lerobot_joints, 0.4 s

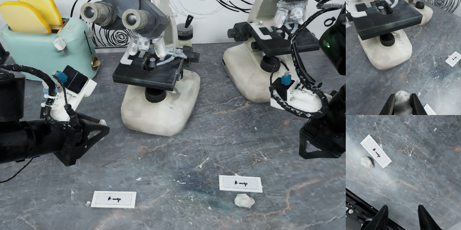R joints 7 73 61 -72 -6 -37, 217 -254 143, 11 12 -99, 71 -70 -1, 46. L joints -21 56 31 -10 22 11, 267 139 155, 57 -62 -54, -70 -71 7, 22. Camera -59 3 553, 66 -1 -75, -4 -100 -2
{"right_j1.pos": 7.0, "right_j2.pos": 73.1, "right_j3.pos": 61.1, "right_j4.pos": -71.9, "right_j5.pos": -6.0, "right_j6.pos": -37.4, "right_grip.pos": 48, "left_j1.pos": -21.1, "left_j2.pos": 56.4, "left_j3.pos": 30.9, "left_j4.pos": -10.4, "left_j5.pos": 22.0, "left_j6.pos": 11.3, "left_grip.pos": 24}

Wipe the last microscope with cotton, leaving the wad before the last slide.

{"right_j1.pos": 7.0, "right_j2.pos": 73.1, "right_j3.pos": 61.1, "right_j4.pos": -71.9, "right_j5.pos": -6.0, "right_j6.pos": -37.4, "right_grip.pos": 48, "left_j1.pos": -28.4, "left_j2.pos": 54.3, "left_j3.pos": 25.3, "left_j4.pos": -16.4, "left_j5.pos": 12.3, "left_j6.pos": 16.5, "left_grip.pos": 16}
